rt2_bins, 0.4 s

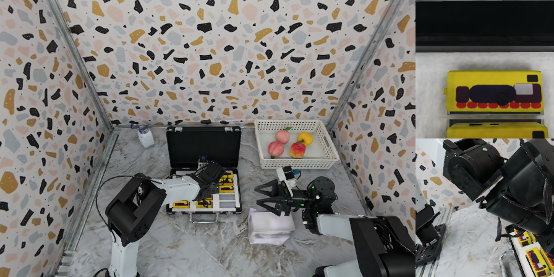R 240 -120 197, 8 100 0, 93 -7 -35, 59. L 386 71 35, 63 5 -78, 4 -100 -3, 81. Camera -126 47 873, 67 0 -74, 1 -100 0

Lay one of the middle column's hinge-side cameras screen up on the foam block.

0 128 128 128 128 128 128 94 130 128 125 128 128 128 37
